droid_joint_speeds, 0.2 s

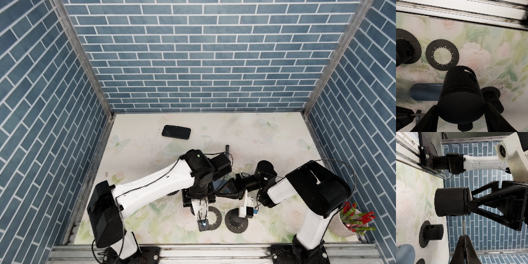R joints 29 105 26 77 -79 -91, 185 -17 151, -29 96 0, 1 1 100, 2. L joints -60 94 86 -83 0 112, 145 61 174, -1 1 -100, -14 99 2, 56. Camera -130 62 889, 64 0 -77, -1 -100 0

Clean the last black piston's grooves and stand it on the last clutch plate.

[0.01, 0.01, 0.01, 0.00, 0.01, 0.00, 1.00, 0.01, 0.00, 0.00, 0.00, 0.00, 0.01, 0.84]
